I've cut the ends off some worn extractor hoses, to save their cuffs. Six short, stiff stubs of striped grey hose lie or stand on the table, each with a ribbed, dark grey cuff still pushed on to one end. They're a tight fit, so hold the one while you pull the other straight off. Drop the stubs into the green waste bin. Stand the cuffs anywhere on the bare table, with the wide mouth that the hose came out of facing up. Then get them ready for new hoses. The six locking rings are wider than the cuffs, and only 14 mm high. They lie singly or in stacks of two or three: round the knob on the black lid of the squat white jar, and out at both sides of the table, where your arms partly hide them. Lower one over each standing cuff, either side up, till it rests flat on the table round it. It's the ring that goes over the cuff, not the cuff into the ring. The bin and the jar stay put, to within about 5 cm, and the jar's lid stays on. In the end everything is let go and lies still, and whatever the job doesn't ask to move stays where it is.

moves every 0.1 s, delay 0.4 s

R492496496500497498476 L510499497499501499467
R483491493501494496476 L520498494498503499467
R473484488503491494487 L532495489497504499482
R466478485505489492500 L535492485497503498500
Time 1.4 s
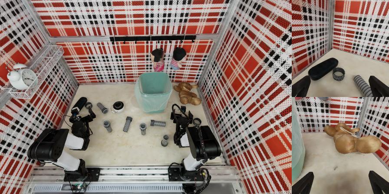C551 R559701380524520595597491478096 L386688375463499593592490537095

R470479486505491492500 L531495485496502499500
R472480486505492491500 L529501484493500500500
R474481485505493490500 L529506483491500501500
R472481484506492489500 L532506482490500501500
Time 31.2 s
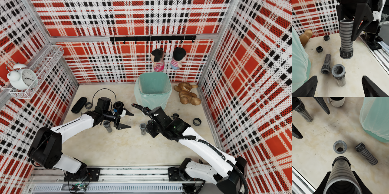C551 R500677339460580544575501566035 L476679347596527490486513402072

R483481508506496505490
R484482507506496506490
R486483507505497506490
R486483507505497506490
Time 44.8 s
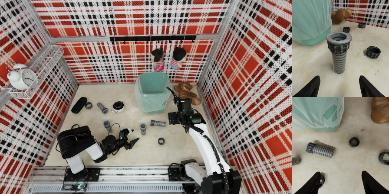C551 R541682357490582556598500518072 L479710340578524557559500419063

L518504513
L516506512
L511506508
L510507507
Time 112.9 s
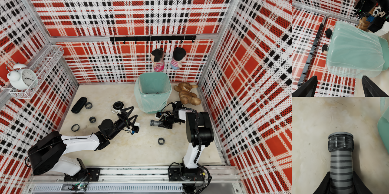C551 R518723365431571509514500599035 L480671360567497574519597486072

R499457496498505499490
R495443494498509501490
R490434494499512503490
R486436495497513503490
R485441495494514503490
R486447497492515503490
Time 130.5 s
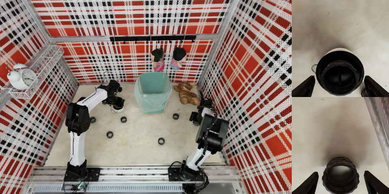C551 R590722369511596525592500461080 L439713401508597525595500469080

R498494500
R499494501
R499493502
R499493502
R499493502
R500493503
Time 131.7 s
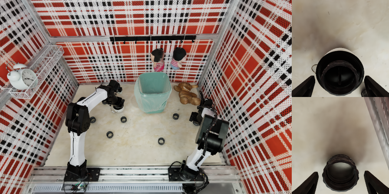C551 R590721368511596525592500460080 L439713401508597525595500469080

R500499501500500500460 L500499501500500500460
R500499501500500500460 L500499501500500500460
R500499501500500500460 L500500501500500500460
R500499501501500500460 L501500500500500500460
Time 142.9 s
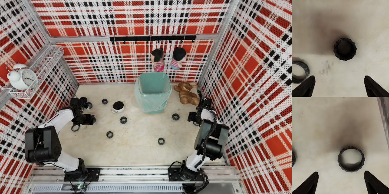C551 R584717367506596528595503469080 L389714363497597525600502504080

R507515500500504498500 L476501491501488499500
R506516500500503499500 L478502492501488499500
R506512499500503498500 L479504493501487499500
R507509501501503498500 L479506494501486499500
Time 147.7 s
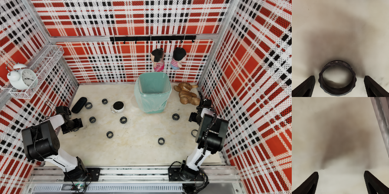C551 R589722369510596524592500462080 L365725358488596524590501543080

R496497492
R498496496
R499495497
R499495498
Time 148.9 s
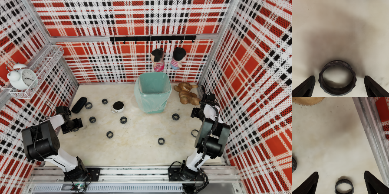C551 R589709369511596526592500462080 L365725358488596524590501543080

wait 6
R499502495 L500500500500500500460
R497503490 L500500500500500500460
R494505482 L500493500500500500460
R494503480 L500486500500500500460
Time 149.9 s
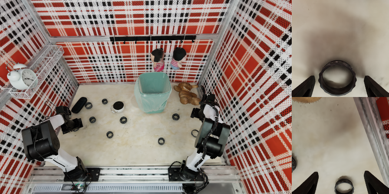C551 R589710369511596526592500462080 L365725358488596524590501543080

R494504479502501499500 L503477502501502500460
R494506479 L506467505501504500460
R494507480 L515467514504507501490
R495507481 L524471521505509502490
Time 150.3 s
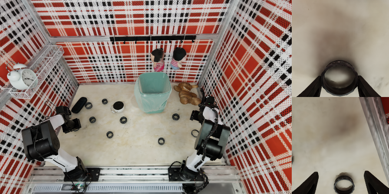C551 R587712364510597524592500462080 L365725358488596524590501543056

R496504483502501498500 L531480521505510502490
R496503485502501498500 L531484521504509501490
R496503486 L525483521505507501490
R497504486502501499500 L522481523506507502490
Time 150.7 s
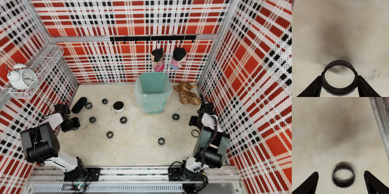C551 R584715355510597523592500461080 L367720358489597523591501541056

R499507492 L521480522507507502490
R501511497 L520480521506507502490
R502512502 L518480520506506502490
R502514503 L517479520506506502490
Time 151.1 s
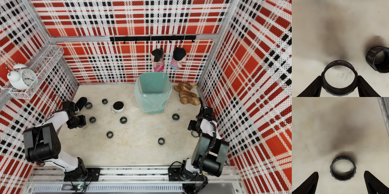C551 R582717349510596524592500461080 L378718362492596525595500530056

R502514504 L516480519506506502490
R502515504 L515481517506506502490
R502514503 L514482516505506501490
R502512503 L513483516505507501490
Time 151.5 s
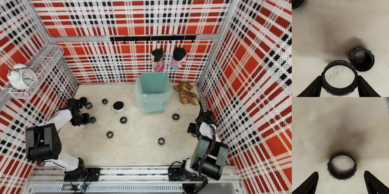C551 R581720346511596525592500460080 L385715367494596528598500522056

R502508503 L509484515505505501490
R502506503 L509490513505506501490
R501504502 L508495511504506501490
R501504501 L507496511504506501490
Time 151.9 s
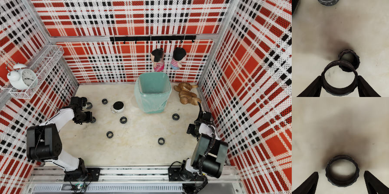C551 R581724347511596526592500460080 L389713369495595530599500517056

R500505500 L506499511504504501490
R500505500 L505502510504503501490
R500504500 L504504509504503500490
R500502500 L504506507503503500490
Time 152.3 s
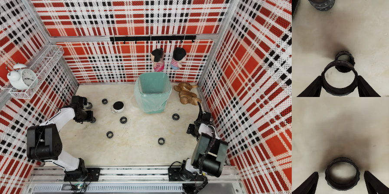C551 R582724347512596527592500460080 L391712370496595532599500513056

L504506507502502500490
L503504507502502500490
L503502507
L503501506
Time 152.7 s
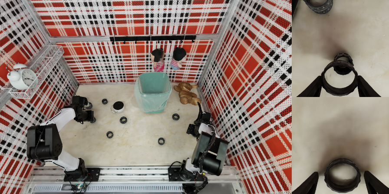C551 R582725347511596526592500460080 L391713371496594533599500512056

L503501506
L503501506
L503501506
L503501505
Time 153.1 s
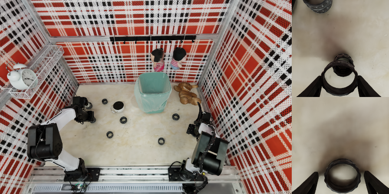C551 R582725347511596526592500460080 L391714371496594533599500512056

L503500503
L502499502
hold
hold
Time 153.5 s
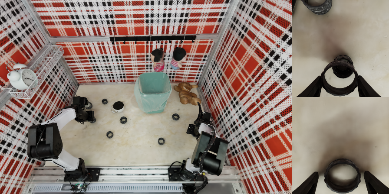C551 R582725347511596526592500460080 L391714372496594534599500511056

hold
hold
L503500502501501500490
L505501504
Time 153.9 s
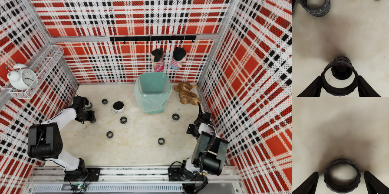C551 R582725347511596526592500460080 L392714373496594535599501510056

L505501504
L502505502
L500507500499500500490
L499509499498500500490
L499509498497500500490
L499509498497500500490
L499509498497499500490
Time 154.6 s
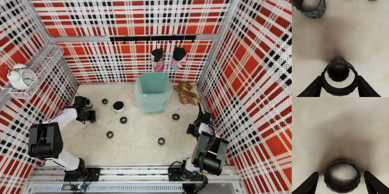C551 R582725347511596526592500460080 L393715374497593536600500508056

L499509498496499500490
L499510498496499500490
L499507498
L499506500
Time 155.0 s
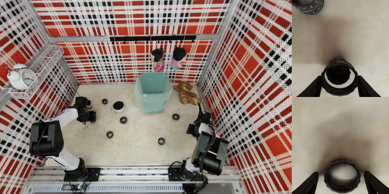C551 R582725347511596526592500460080 L393718373497594533600500508056

L499506501499499500490
L499508501
L499510501498499500490
L499510501
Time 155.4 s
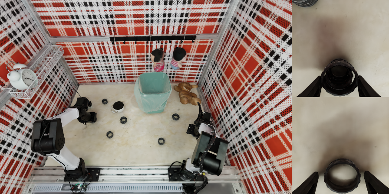C551 R582725347511596526592500460080 L393721372497595530600500508056

L499507500
L499504500
hold
hold
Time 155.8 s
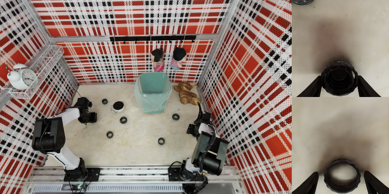C551 R582725347511596526592500460080 L393723373497596529600500508056

L499501499
L499502498
L499501499
L499502498
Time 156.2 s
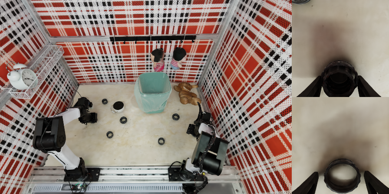C551 R582725347511596526592500460080 L393724373497596529600500508056

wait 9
L500500500499500500526
L500500500499500500526
L500499500499500500522
hold
L500498501
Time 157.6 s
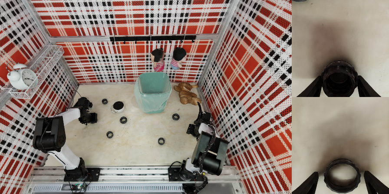C551 R582725347511596526592500460080 L393725373497596528600500508058

L500497502
L500488503
L500478503
L499465505501499500500
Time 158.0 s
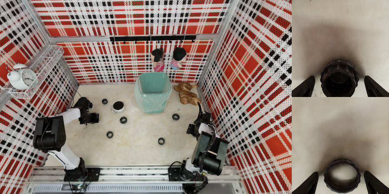C551 R582725347511596526592500460080 L393725372497596527600500509080

L499454504502497500500
L492460516503491501500
L485471526504484502500
L485486521502486502500
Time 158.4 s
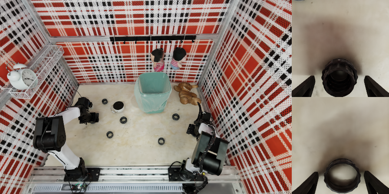C551 R582725347511596526592500460080 L393723373498597526600500509080

L484501521500483503500
L481507521500479503500
L478504529502475503500
L477500533504473504500
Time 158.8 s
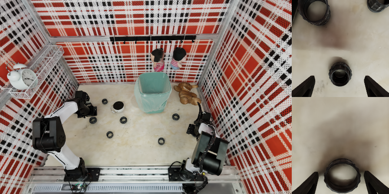C551 R582725347511596526592500460080 L391711382494595531598500518080

L477497531504472504500
L477496528504471504500
L479496523503471504500
L480496520502471504500
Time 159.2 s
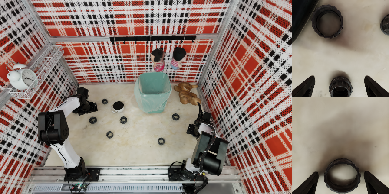C551 R582725347511596526592500460080 L388714388488595528594501534080

L481496517501472504500
L482496516501472504500
L483498512501472505500
L484501509501472505500
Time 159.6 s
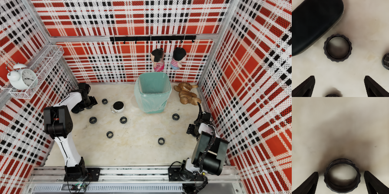C551 R582725347511596526592500460080 L382713399479594528581501558080

L488508503501477505500
L492513499500482505500
L495516495499489504500
L496515496499494504500
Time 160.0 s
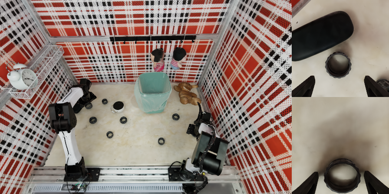C551 R582725347511596526592500460080 L377712406470592524563500578080

L496512497499497503500
L496513497499498503500
L497514498499499503500
L497516498499499503500
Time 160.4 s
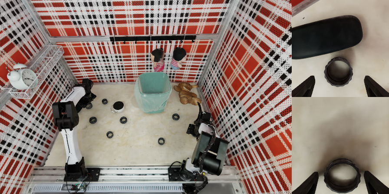C551 R582725347511596526592500460080 L376715407465592520550501587080

L497516498499499503500
L497515498499499503500
L497512498499499503500
L497510498498499503500
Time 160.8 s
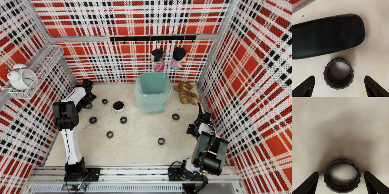C551 R582725347511596526592500460080 L376717407464591520548500588080

L497508497498500503500
L497507497498500503500
L497506497498500503500
L497506497498500503500
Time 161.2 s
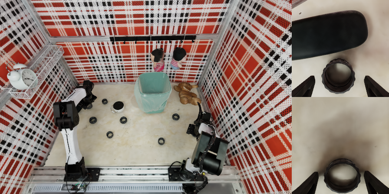C551 R582725347511596526592500460080 L376719407464591520548500588080

L497506497498500503500
L498505497
L500503498
hold
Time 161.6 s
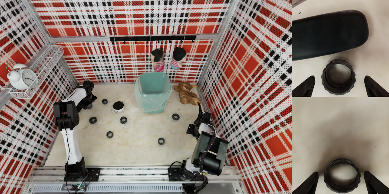C551 R582725347511596526592500460080 L375719407464591519547500588080

hold
hold
hold
hold
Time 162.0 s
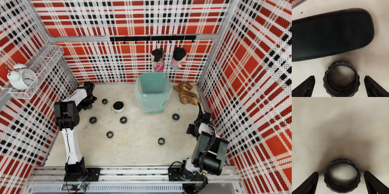C551 R582725347511596526592500460080 L375721406462591518547503588080

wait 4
R500499500 L500500500500500500460
R500497500 L500500500500500500460
R500498500500501500460 L500493500500500500460
R501497501500501500460 L500486500500500500460
R501486501501500500460 L504477502500502500460
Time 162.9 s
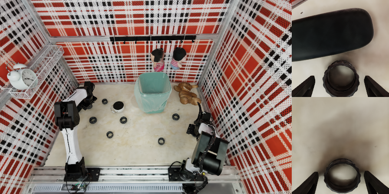C551 R582725347511596526592500460080 L375721406462591518547503588071

R501475502501500499460 L508468504501504500460
R488470500502498499460 L518470509502508500490
R475469497503496499460 L526476510502512500490
R472478493502496500490 L524481508502511500490
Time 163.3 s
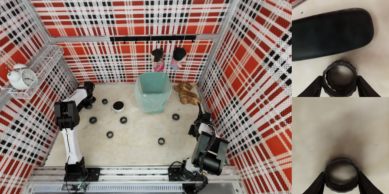C551 R581725346511596524591500460055 L375720406462591517547503588055

R467487489501495501490 L523481509503511500490
R464496486500495501490 L521482511504510499490
R462500485500495501490 L519481512504510499490
R461501484500494502490 L522481514505512498490
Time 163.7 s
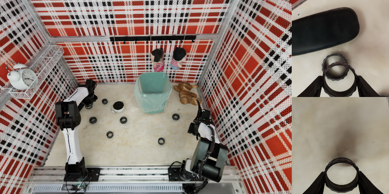C551 R578718347511596527593500462055 L380717408462591519554505584055

R462500485501495502490 L525480515506513498490
R470500487501496501490 L521480515507511498490
R469499487502496501490 L522478515507513497490
R468498487502495501490 L523477515506515497490
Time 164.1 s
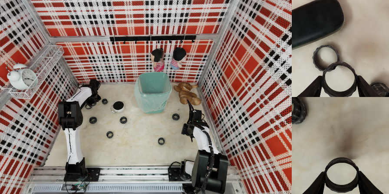C551 R565715345507595529596502471055 L386717409463591521562507578055

R464497487503493501490 L524476514506517497490
R465496487503493501490 L525474514507518497490
R470496488503493500490 L525473515507518497490
R473496489502494500490 L524472514507518497490
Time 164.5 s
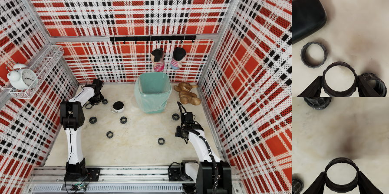C551 R554714341503595531598504479055 L392717411466590526570506571055

R476496490502494500490 L522472513508518496490
R477495492503494500490 L522472513508518496490
R479494494504494500490 L519475512508516496490
R480493496505495500490 L517479512508515497490
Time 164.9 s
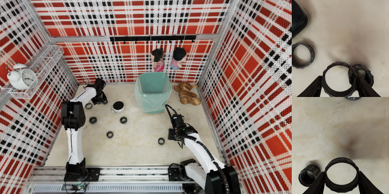C551 R540713338497594534599506492055 L398716414471591531581506559055

R481492498505495500490 L513484510508511497490
R482492499505495500490 L510486508507508497490
R483492500505495501490 L508484509508505497490
R483492502505495501490 L507486507507504496490
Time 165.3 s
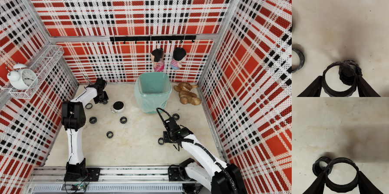C551 R532712335493594534600507502055 L403716416477591535589504546055

R488493504505497501490 L507486506506503496490
R489496506505497501490 L507486505505502496490
R490498507506498502490 L506485505504502496490
R491499506505498502490 L506486504504502496490
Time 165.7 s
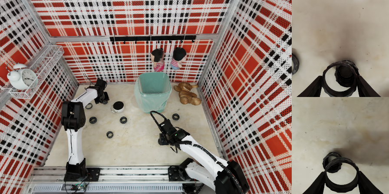C551 R526712332490593534599506511055 L404717416479590539591503541055

R494502506504499501490 L506486504504502496490
R497506504503499501490 L506486504504502497490
R499509503 L505486504504502497490
R499509502 L503486504504501498490
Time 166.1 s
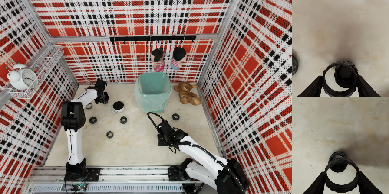C551 R523712332489593536599507514055 L404717417480590539591503540055

R499508503 L502487504504501499490
R498505504 L500491503
R499503503 L500496501
R499502503
